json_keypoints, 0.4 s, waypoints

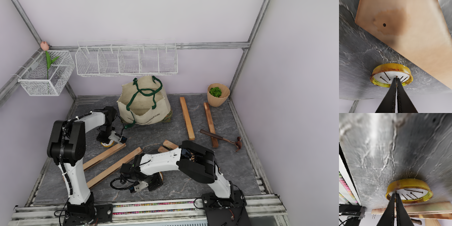R 112 -1 23, 8 -26 -96, 95 31 -1, 5. L 366 286 25, 4 27 -96, -96 28 3, 0. Camera -135 -24 855, 63 -7 -77, -10 -99 2
{"right": {"points": [102.1, 30.2, 138.1, 99.6, -5.2, 22.7, 123.7, 2.7, 22.6]}, "left": {"points": [361.1, 254.4, 140.1, 356.6, 289.3, 24.9, 376.2, 283.5, 24.2]}}

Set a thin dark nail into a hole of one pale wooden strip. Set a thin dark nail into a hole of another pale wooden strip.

{"right": {"points": [102.1, 30.2, 138.1, 99.6, -5.1, 22.8, 123.7, 2.8, 22.6]}, "left": {"points": [362.0, 253.6, 153.6, 358.5, 287.3, 38.1, 377.7, 281.7, 37.6]}}
